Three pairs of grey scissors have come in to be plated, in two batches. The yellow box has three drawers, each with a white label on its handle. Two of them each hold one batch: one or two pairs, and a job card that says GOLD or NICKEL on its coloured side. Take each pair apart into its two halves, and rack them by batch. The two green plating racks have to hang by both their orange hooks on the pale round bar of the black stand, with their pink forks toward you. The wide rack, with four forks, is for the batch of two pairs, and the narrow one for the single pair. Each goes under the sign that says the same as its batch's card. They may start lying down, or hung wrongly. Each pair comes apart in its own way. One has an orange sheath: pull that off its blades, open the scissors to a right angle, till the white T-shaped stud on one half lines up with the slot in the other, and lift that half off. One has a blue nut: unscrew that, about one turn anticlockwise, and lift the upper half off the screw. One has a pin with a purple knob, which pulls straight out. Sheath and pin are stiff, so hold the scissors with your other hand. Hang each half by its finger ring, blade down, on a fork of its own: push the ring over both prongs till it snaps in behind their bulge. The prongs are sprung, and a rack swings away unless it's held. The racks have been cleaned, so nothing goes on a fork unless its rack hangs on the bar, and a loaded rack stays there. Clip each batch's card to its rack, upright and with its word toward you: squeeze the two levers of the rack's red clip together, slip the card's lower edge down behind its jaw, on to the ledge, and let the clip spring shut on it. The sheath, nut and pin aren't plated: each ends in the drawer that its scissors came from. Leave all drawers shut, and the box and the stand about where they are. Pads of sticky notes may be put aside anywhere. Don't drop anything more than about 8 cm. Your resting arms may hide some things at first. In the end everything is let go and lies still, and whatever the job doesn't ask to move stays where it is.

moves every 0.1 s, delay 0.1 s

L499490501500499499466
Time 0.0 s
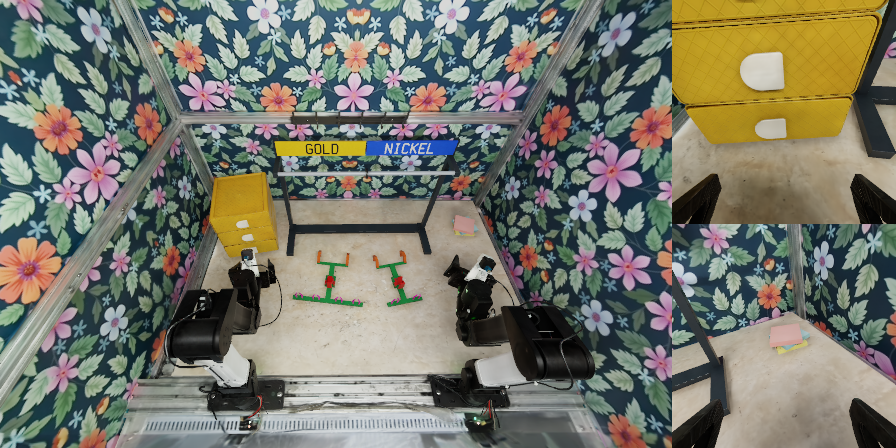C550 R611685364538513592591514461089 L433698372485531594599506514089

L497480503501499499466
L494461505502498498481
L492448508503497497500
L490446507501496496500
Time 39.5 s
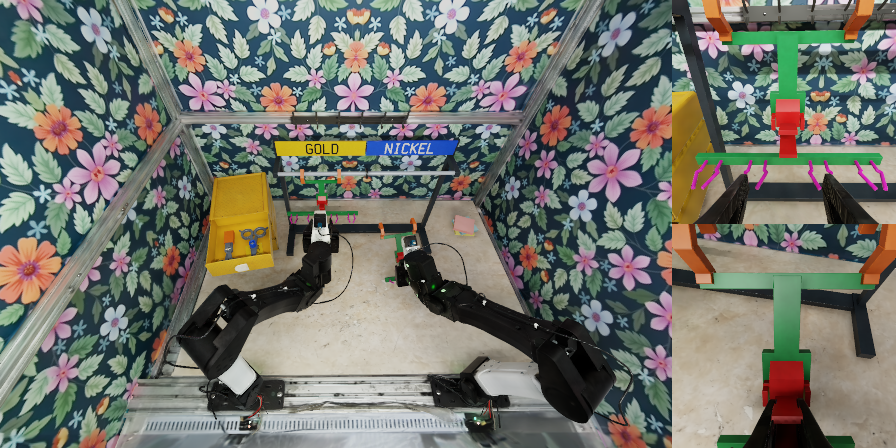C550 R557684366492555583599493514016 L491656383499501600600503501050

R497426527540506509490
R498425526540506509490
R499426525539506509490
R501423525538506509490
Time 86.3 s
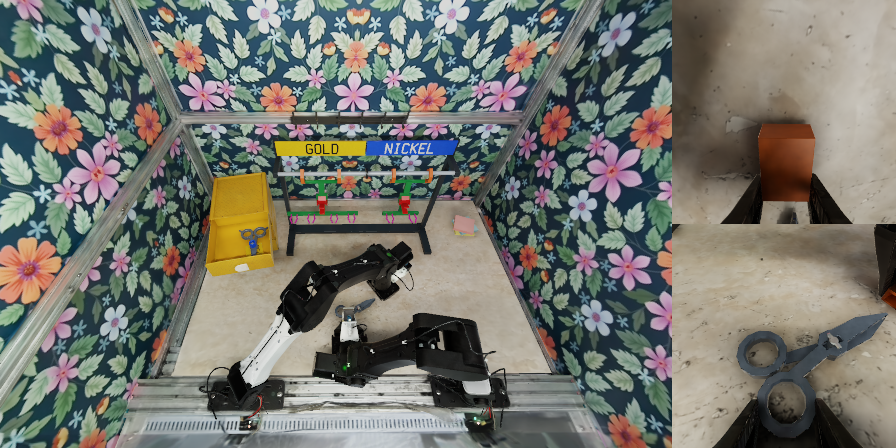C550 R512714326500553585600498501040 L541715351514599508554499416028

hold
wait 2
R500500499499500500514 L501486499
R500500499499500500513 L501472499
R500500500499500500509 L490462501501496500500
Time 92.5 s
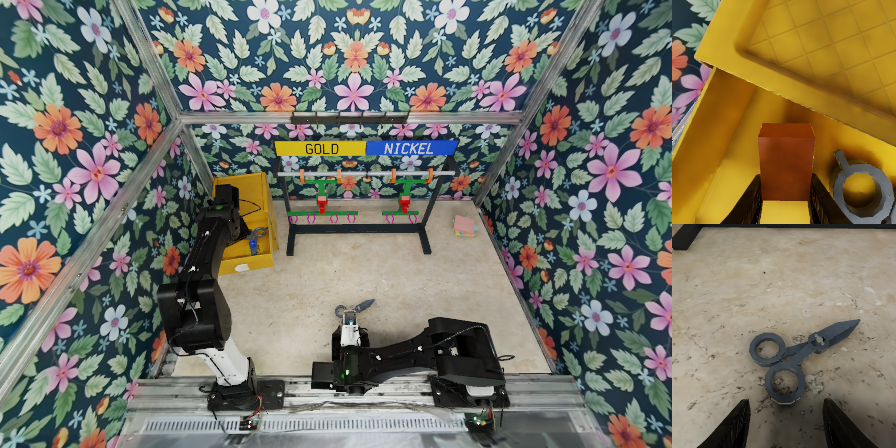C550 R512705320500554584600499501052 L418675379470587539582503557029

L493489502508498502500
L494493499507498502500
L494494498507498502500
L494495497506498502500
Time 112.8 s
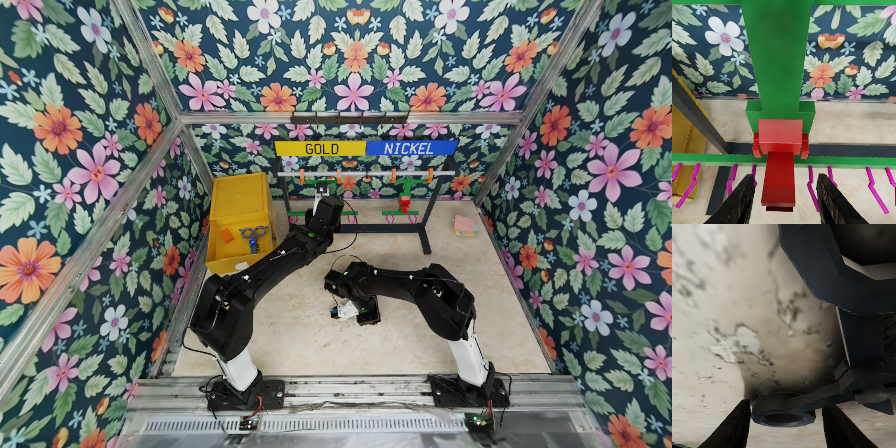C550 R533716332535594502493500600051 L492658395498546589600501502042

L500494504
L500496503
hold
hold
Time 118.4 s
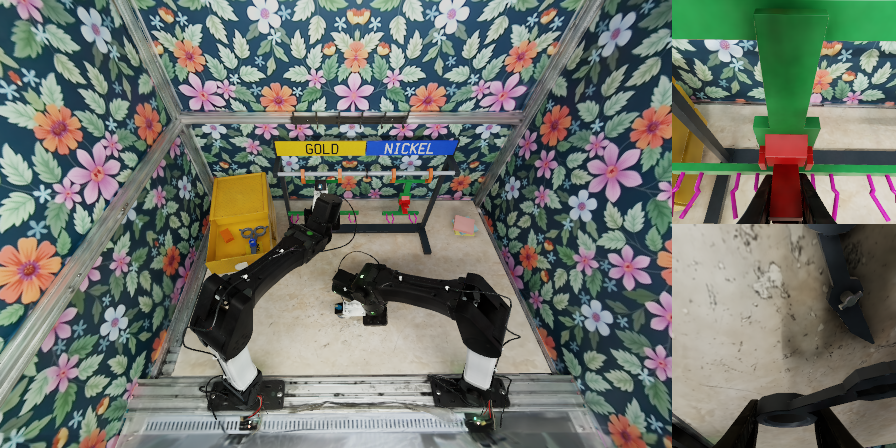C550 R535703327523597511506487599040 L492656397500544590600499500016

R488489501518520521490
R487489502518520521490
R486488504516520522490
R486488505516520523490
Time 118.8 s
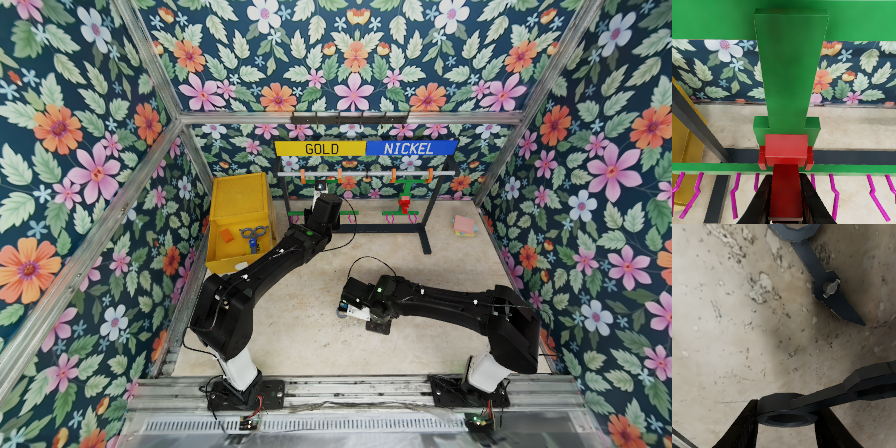C550 R535701324510597522524476594040 L492656397500544590600499500016

R485488505515520524490
R485487505514520524490
R483486507513521525490
R483486508512521526490
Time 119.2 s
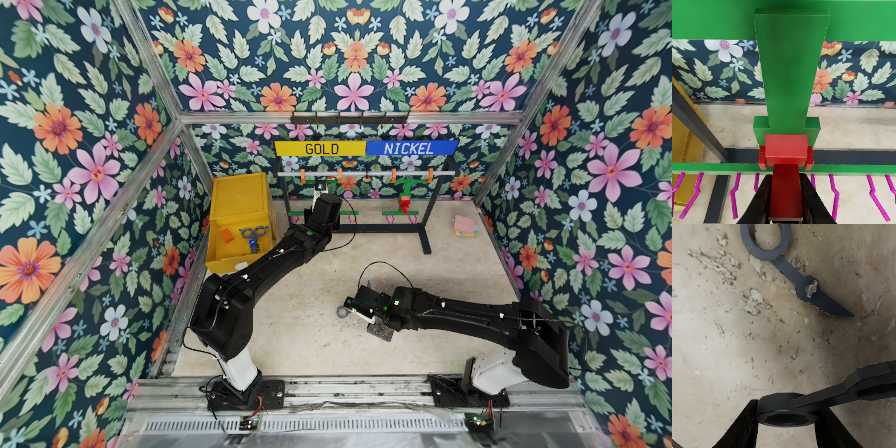C550 R534700323497595531543473586040 L492656397500544590600499500016

R483486509511521527490
R482485509510520527490
R481483510510520528490
R480483511509520528490
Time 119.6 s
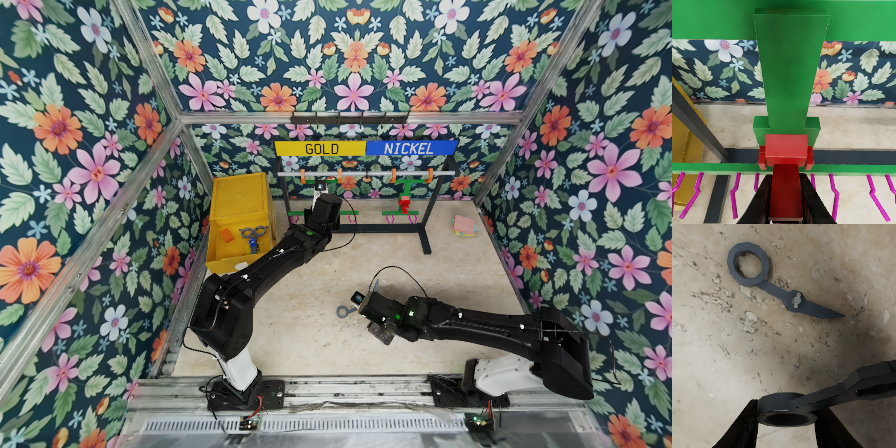C550 R533698322485591539562478575040 L492656397500544590600499500016

R480482512508520529490
R480482513507521529490
R480481513507520530490
R479480513507520531490
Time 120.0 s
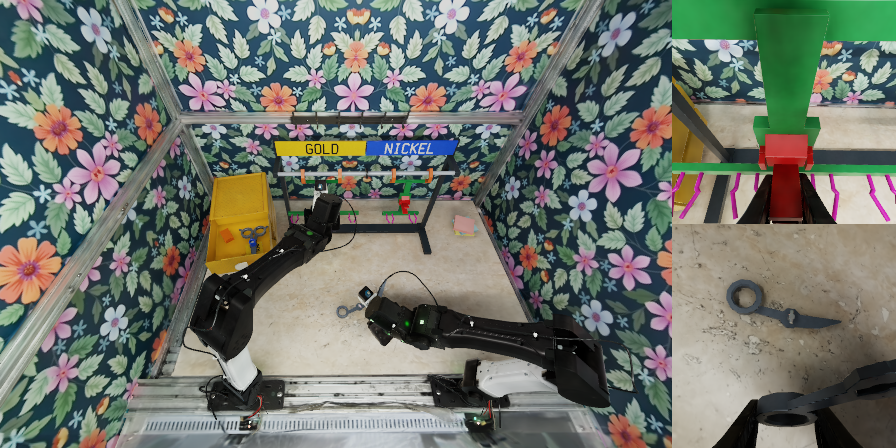C550 R531697323474585546577489563040 L492656397500544590600499500016

R479479514506520531490
R479477515505520532490
R479476516505519532490
R479476516505519533490
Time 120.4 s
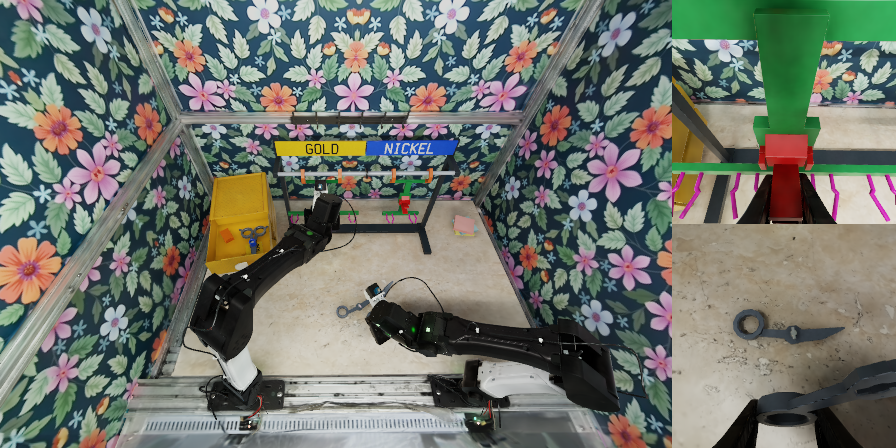C550 R529696325464577553587506550040 L492656397500544590600499500016

R479475518504519533490
R478474518504518534490
R478473519504518534490
R479473520503518534490
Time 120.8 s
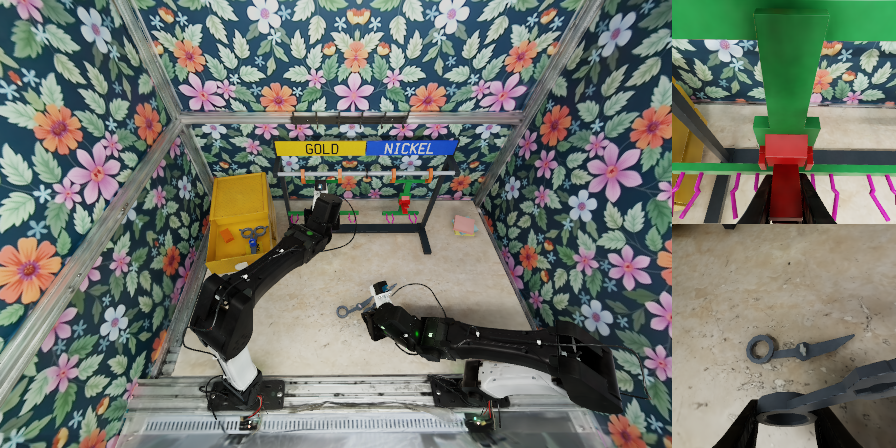C550 R526695327456568559589526536040 L492656397500544590600499500016

R480473521503518535490
R480474522502518534490
R482475522501517534490
R481473523501517535490
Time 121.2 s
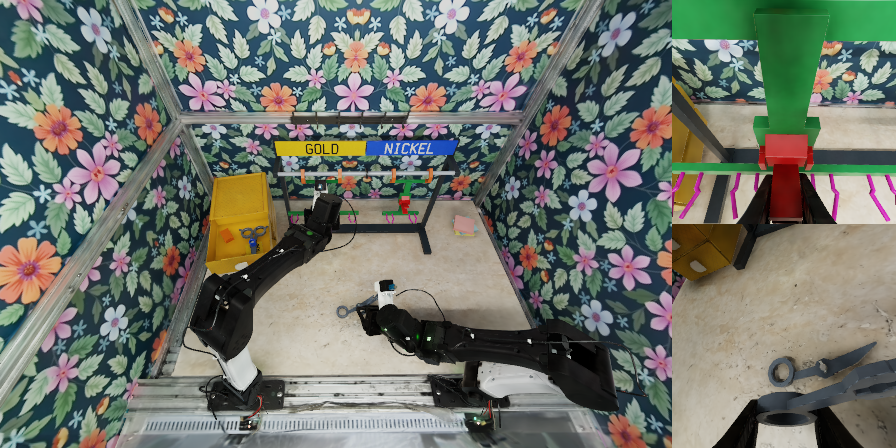C550 R522694330450557565585547524040 L492656397500544590600499500016

R482473524501517535490
R483473525501516535490
R483472526501516536490
R484470526502516537490
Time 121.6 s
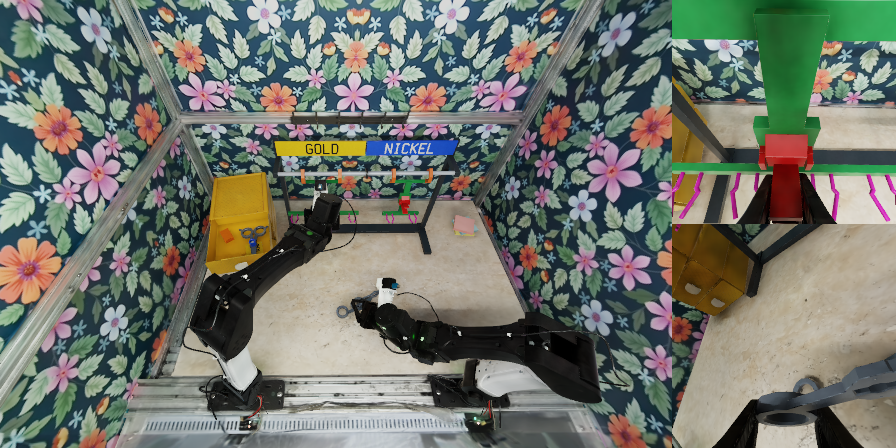C550 R518692335446547570573567512040 L492656397500544590600499500016

R484469526502515537490
R485469527502514537490
R486468528501514537490
R485467529501514537490
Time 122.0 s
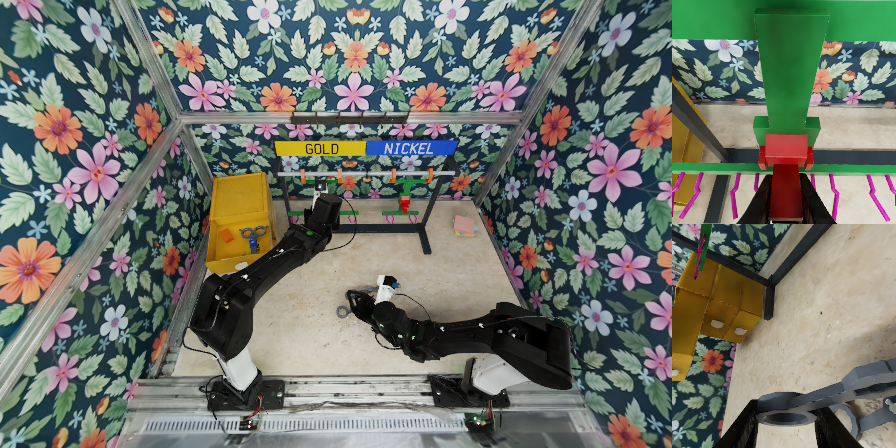C550 R515692341445535576556583502040 L492656397500544590600499500016

R483463530502513538490
R482460532503513540490
R483458533503512540490
R484459533503512540490
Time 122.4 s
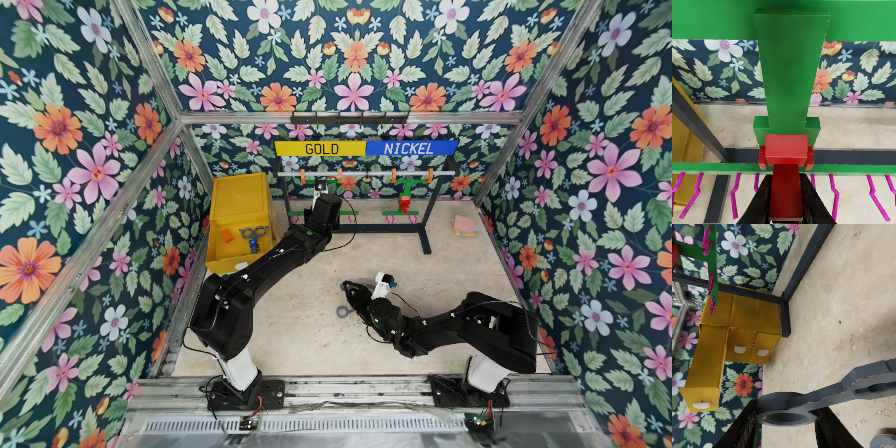C550 R511690348446524581533594494040 L492656397500544590600499500016

R485459534503511540490
R486460535503511539490
R488461536503510538490
R489461537503510538490
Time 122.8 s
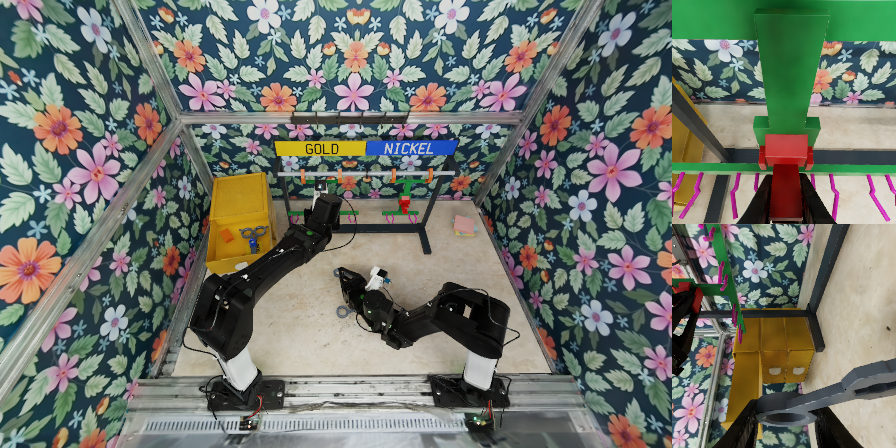C550 R506685358450510586505599491040 L492656397500544590600499500016

R490460539503509538490
R492459540503509537490
R496466529503507529490
R499469526503505523490
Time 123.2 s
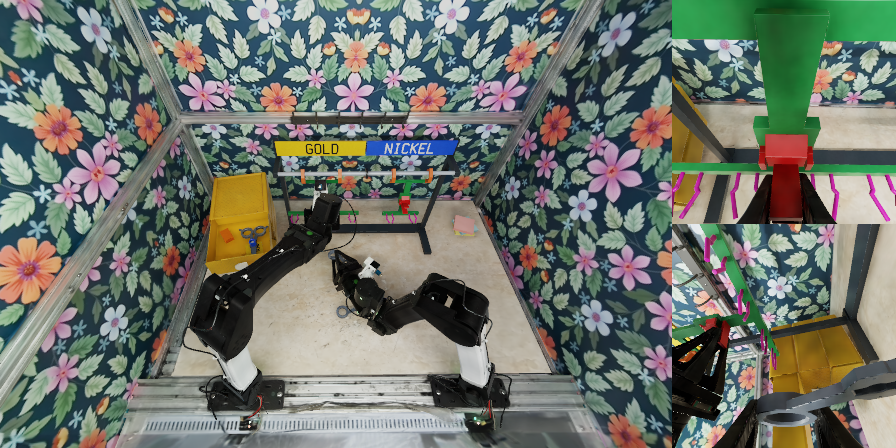C550 R502678369457497590476597492040 L492656397500544590600499500016

R501474524502504519490
R500475525502504517490
R500479522502503514490
R499487518501502510490
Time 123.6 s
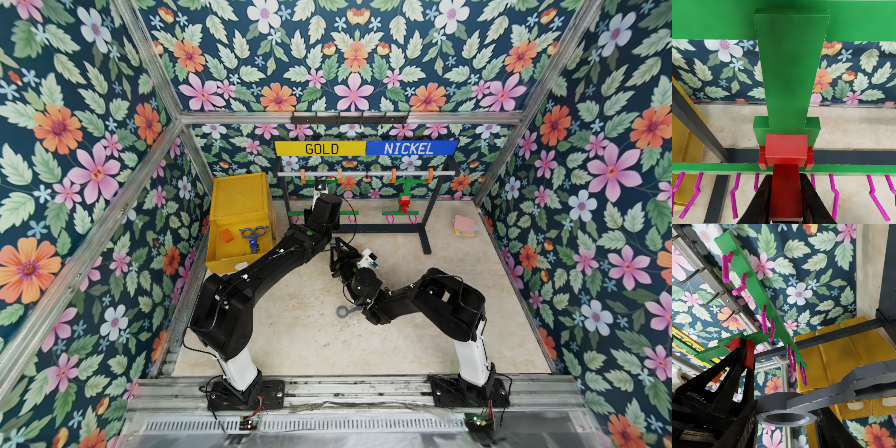C550 R502672377462490592462592494040 L492656397500544590600499500016

R498492516501501507490
R498494515501500506490
R498494513502500506490
R497493512502499506490
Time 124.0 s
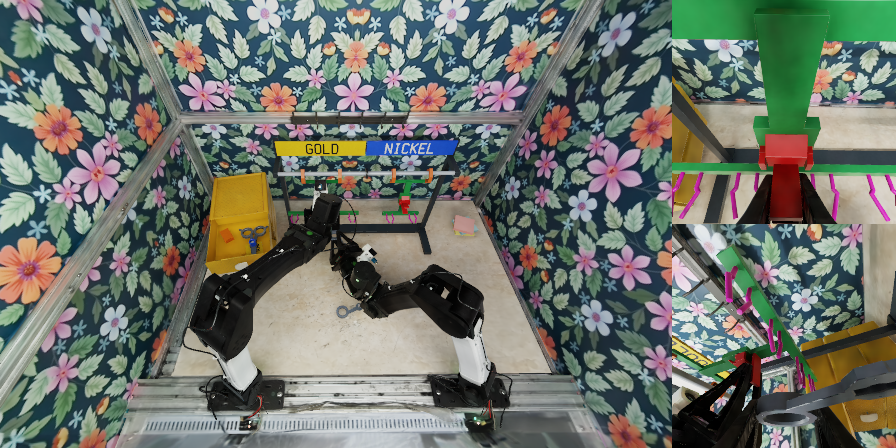C550 R503671381464490593459591494040 L492656397500544590600499500016

R495492511502499506490
R495491511503499505490
R495490509503499505490
R495491506503499505490
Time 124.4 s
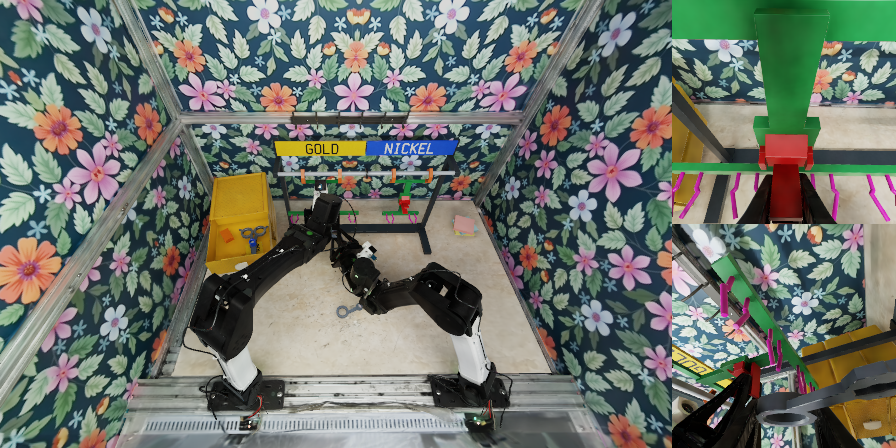C550 R503672384465490593459591494040 L492656397500544590600499500016

R495492504503499505490
R495491503503498505490
R496491502503498505490
R496491502503499505490
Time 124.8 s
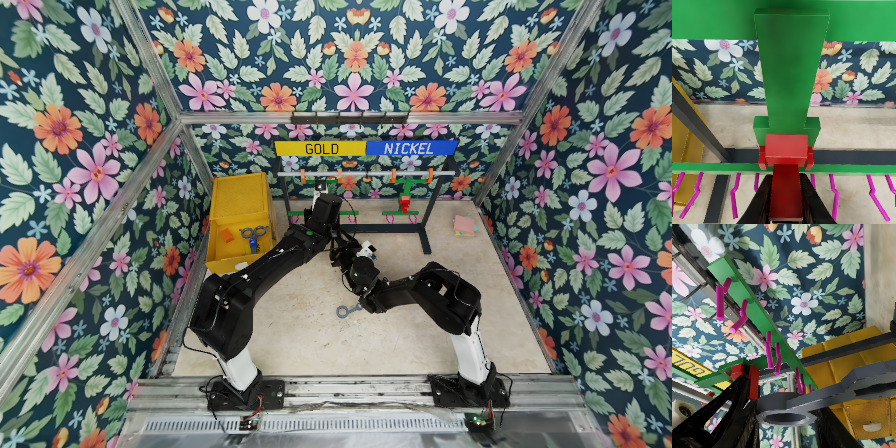C550 R502672385465491593459591494040 L492656397500544590600499500016

R497491502503499505490
R498492501502500505490
R500493500502500503490
R500495500
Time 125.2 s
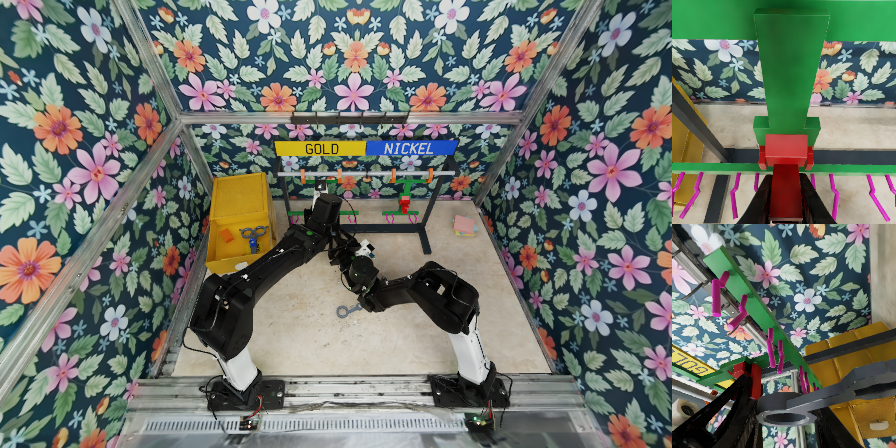C550 R501670386464488593456590495040 L492656397500544590600499500016

R500498500
hold
hold
hold
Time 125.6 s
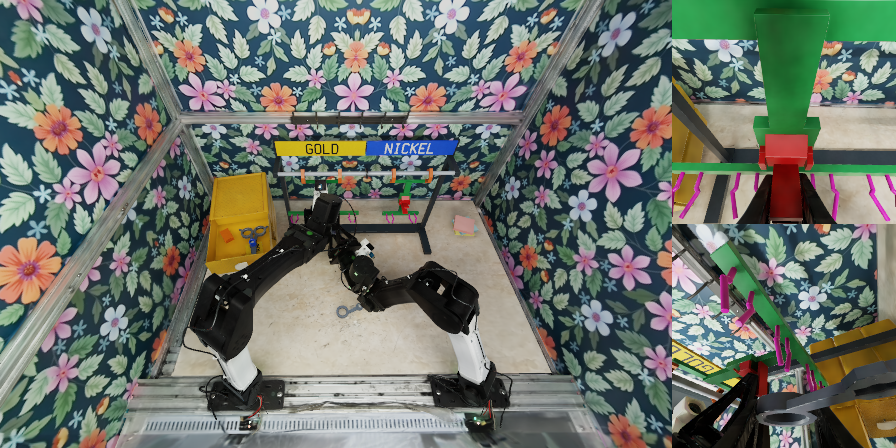C550 R501669386464486592455589496040 L492656397500544590600499500016

hold
R501501504500500501490
R502501507500501501490
R502500509501501502490
R503499509
R503499509501501503490
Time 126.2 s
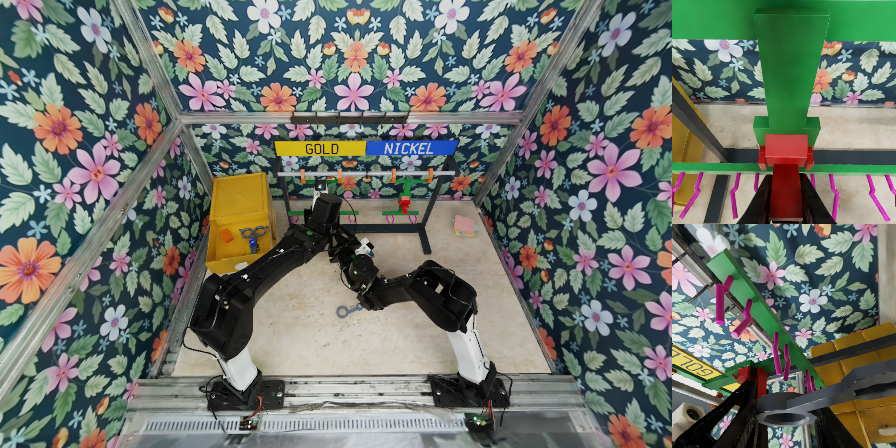C550 R502670388466486593454589497040 L492656397500544590600499500016

R502498508501501503490
R501499506501500503490
R500499503
hold
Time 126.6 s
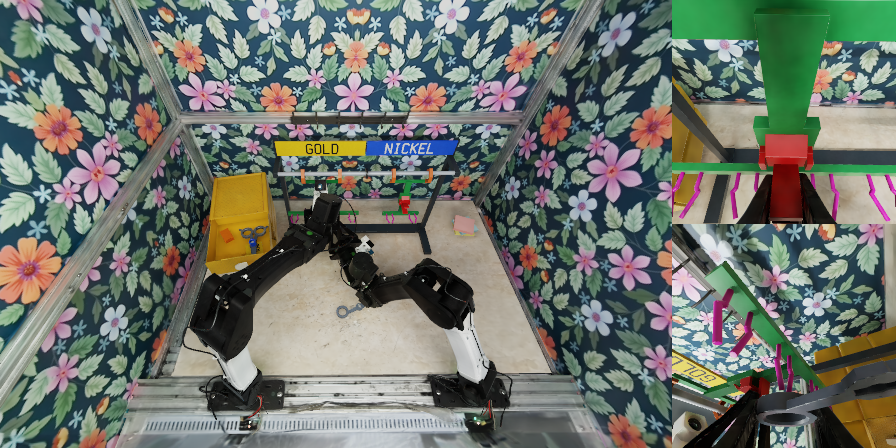C550 R503670390467484593452588498040 L492656397500544590600499500016

hold
hold
hold
hold
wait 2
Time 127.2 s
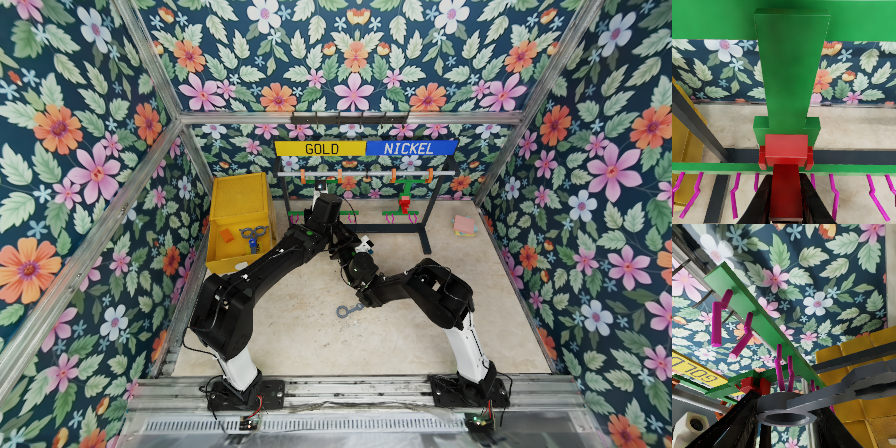C550 R502670390467484593451587498040 L492656397500544590600499500016

hold
R501500503
R501500506
R500500508
R500501509
R499503508
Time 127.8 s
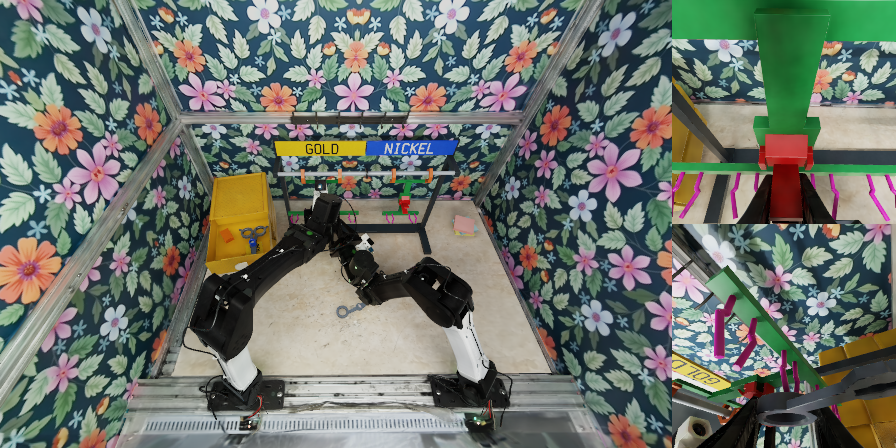C550 R503669392467482593450587499040 L492656397500544590600499500016

R499504508
R498506505
R499506503
R499506501
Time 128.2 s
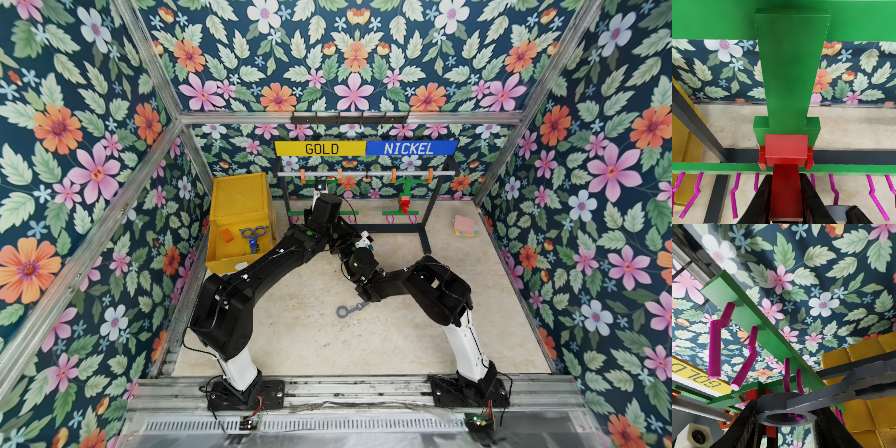C550 R503668394467481593450586499040 L492656397500544590600499500016

R499505501
R499505501
R499505501
R499504500
R500503500
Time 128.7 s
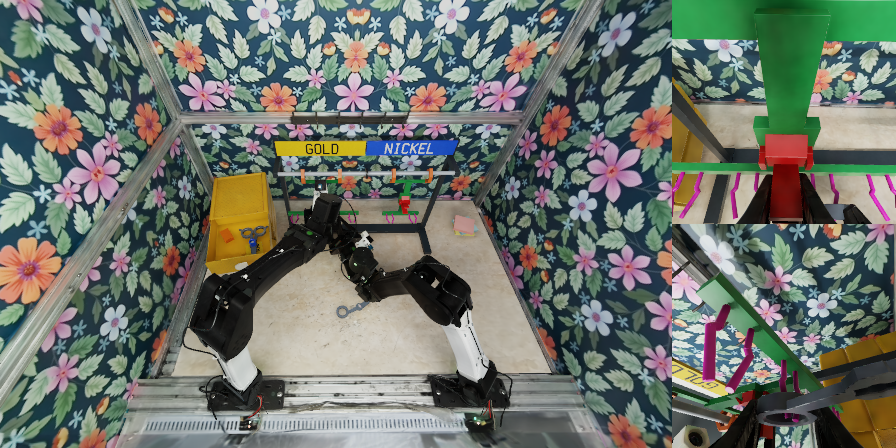C550 R503669394467483593451587499040 L492656397500544590600499500016

hold
hold
hold
hold
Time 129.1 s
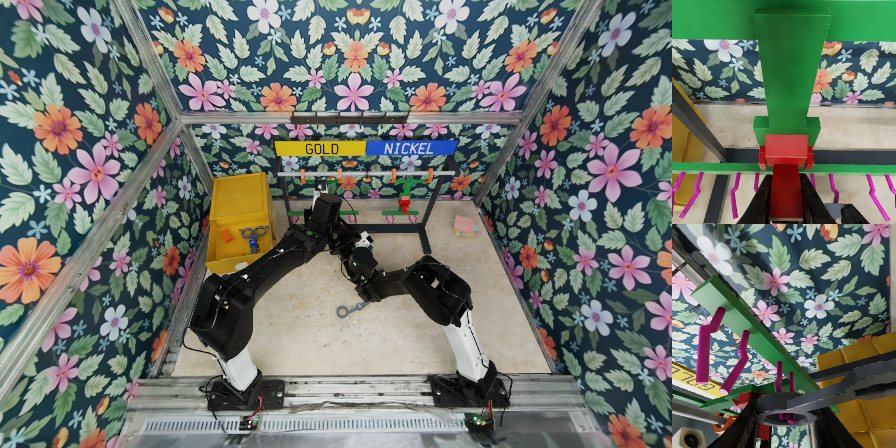C550 R502669394467484593451587498040 L492656397500544590600499500016

R500500505
R500500511
R500500515
R500501514
R500502512
R501502510
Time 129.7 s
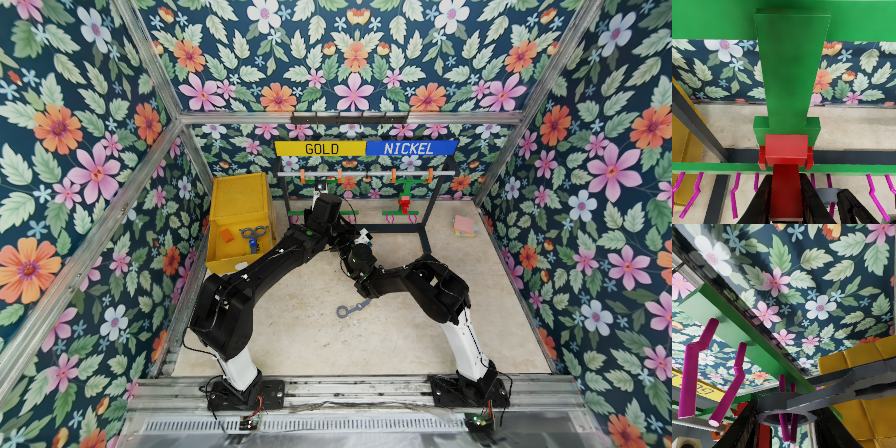C550 R502669397466483593451587498040 L492656397500544590600499501016

R503502512 L502501499
R503503513 L503501498
R503503513 L502501499
R503503512
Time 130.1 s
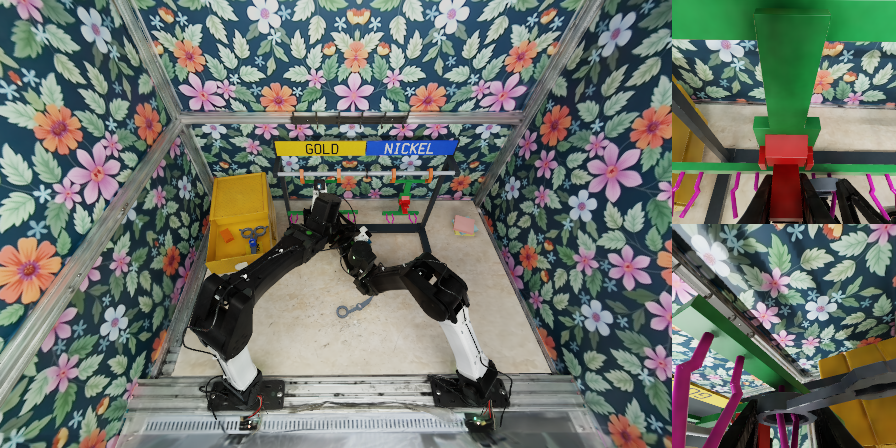C550 R502669400466483593451587498040 L492656397500544590600499501016

R501503507
R501502504
R502502504
R501502504
R501503504
R501503503
R502502503
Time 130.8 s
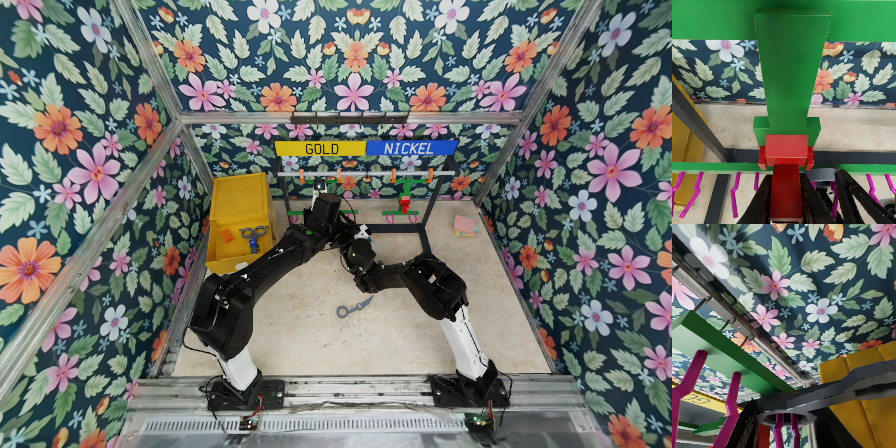C550 R502669402466483592451587498040 L492656397500544590600499501016

R502502503
R502502503
R502502503499500500514
R502502502499500500513
R502502502499500500510
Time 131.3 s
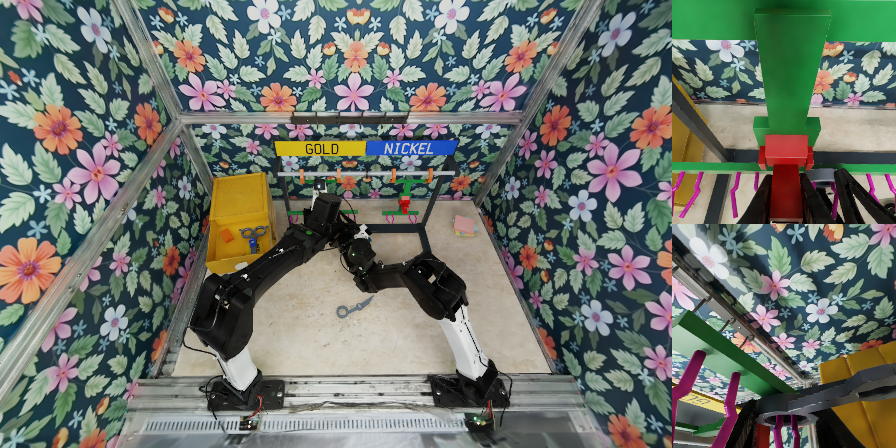C550 R502669402466483593451587498047 L492656397500544590600499501016

R501502499
R498501497
R498500496
R498500497
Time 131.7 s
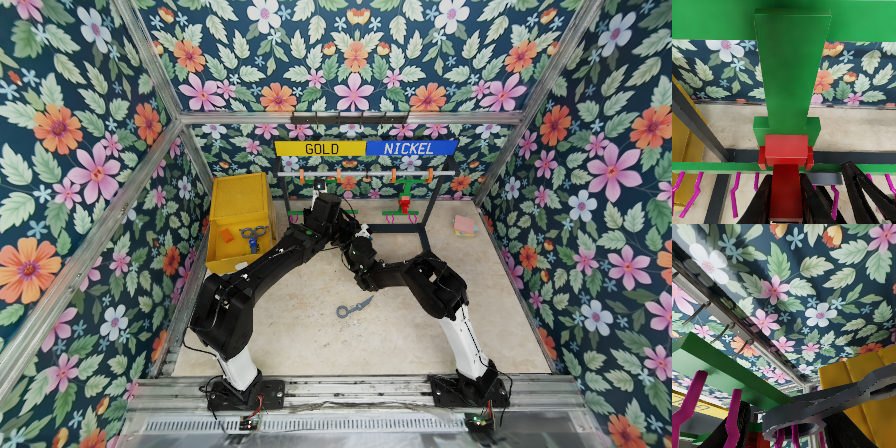C550 R503670403467484593451587497052 L492656397500544590600499501016

R500500498
R500500484
R501501470
R503502457501499498500
R502502450501498496500
R502501450501497494500
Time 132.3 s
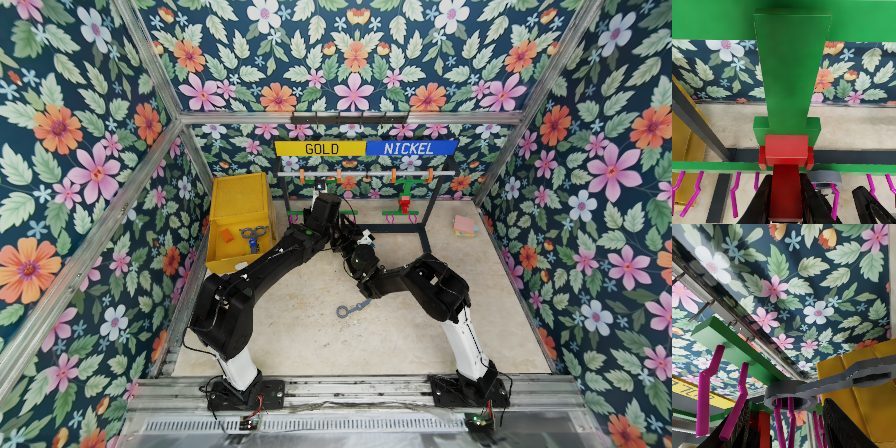C550 R504673396466485593452587496052 L491656397499545589600500501016

R509494455505494491500
R518488460508491488500
R520488463510488485500
R515491464510485482500
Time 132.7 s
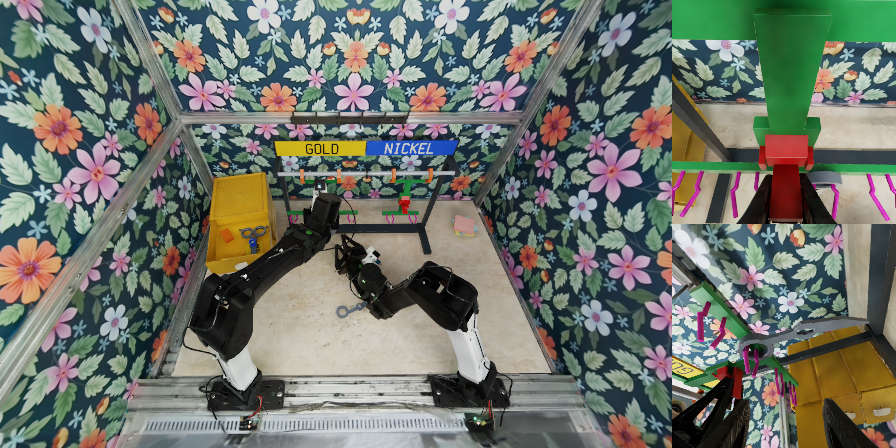C550 R507680381457493590464593490052 L492656397499545589600500501016

R511493467510484481500
R509494468510483480500
R506495469510483479500
R505498470509483478500
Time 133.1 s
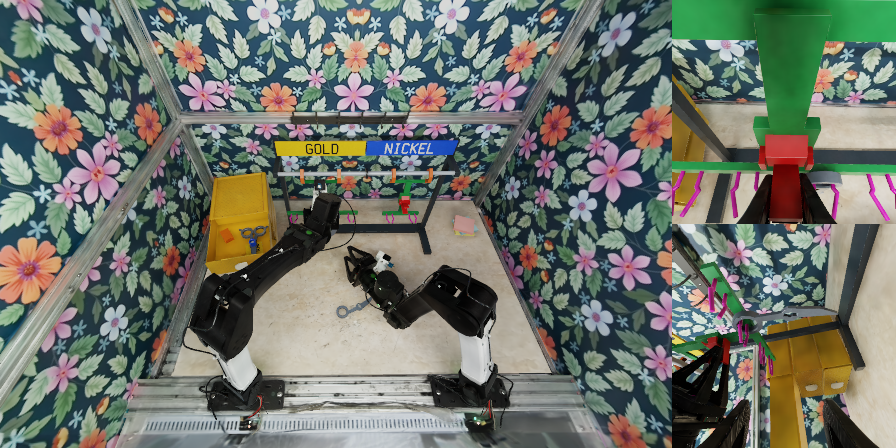C550 R512683372444499583484598490052 L492656397499545589600500501016

R503502472508483476500
R502506473507483475500
R502508475506483475500
R502511475505483474500
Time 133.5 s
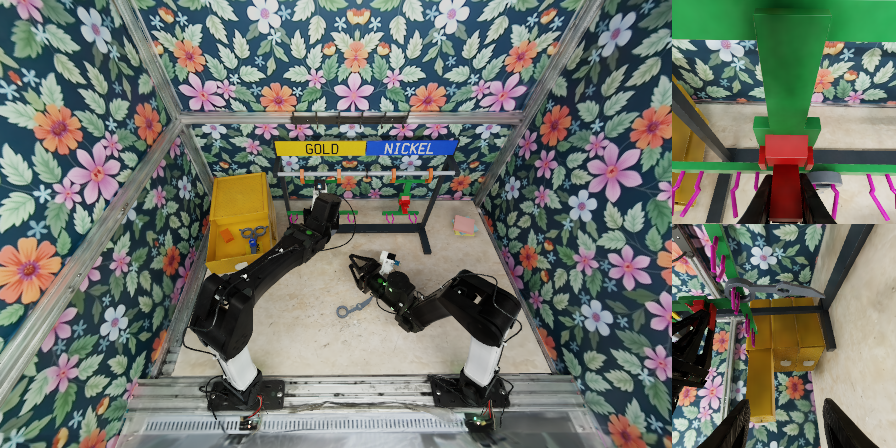C550 R514684364433508573506600495052 L492656397499545589600500501016

R502513476504483474500
R502515477504483473500
R501517478503483473500
R501517478503483472500
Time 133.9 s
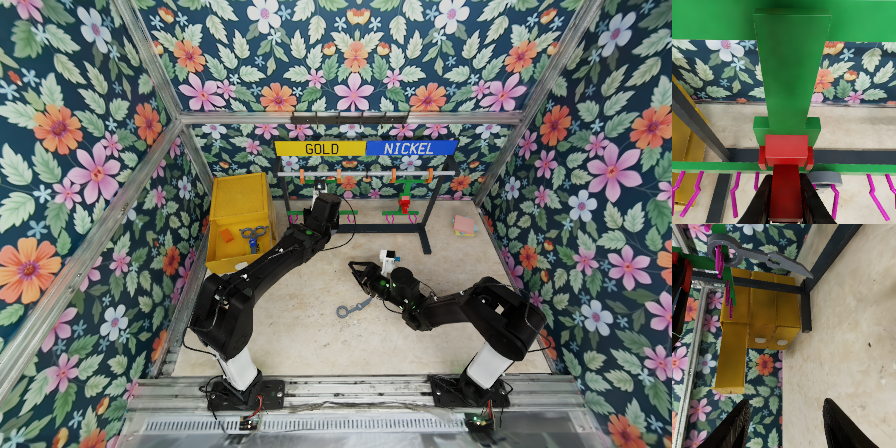C550 R515686359426522563528596500052 L492656397499545589600500501016

R500514480503483473500
R499509483504483474500
R498508484504483474500
R499509484504483474500
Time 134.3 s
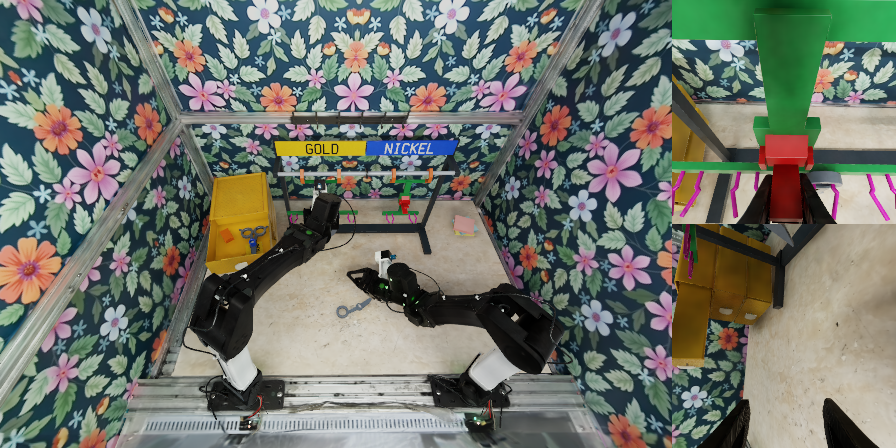C550 R515691354425540552551586507052 L492656397499545589600500501016

R499509483504484474500
R499508483504483474500
R497507482503483474500
R498506483503483474500
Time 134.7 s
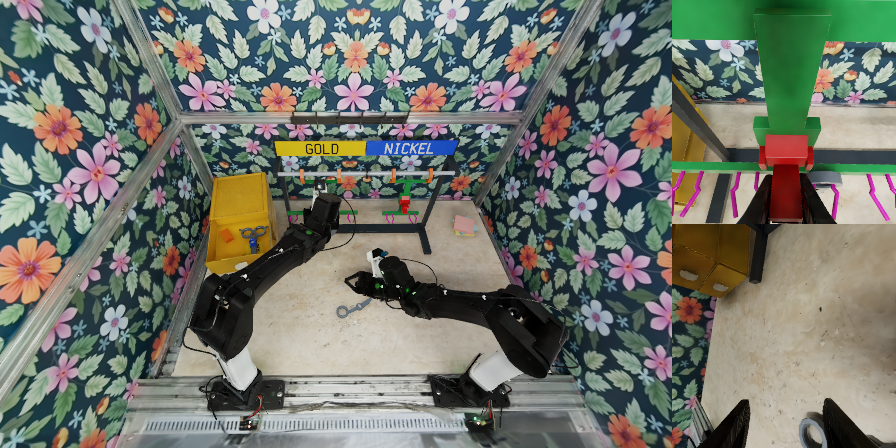C550 R514695351430557542568571516052 L492656397499545589600500501016

R499509483503484474500
R501514483502485472500
R502518483502485471500
R503517484502485471500
